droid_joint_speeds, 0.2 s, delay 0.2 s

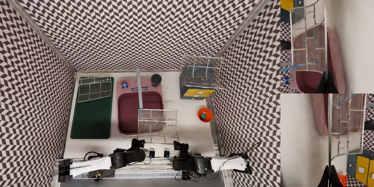R joints 91 35 43 -77 40 -11, 108 -192 178, 63 27 -73, 76 -3 65, 2. L joints -81 66 50 -34 -24 33, 121 11 179, 49 -51 -71, -80 7 -60, 2. Camera 89 27 1150, 35 0 -94, -1 -100 0

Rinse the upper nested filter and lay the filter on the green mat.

[-0.31, 0.32, 0.00, 0.68, -0.24, -0.60, 1.00, 0.06, -0.44, -0.20, -0.30, -0.04, -0.12, 1.00]
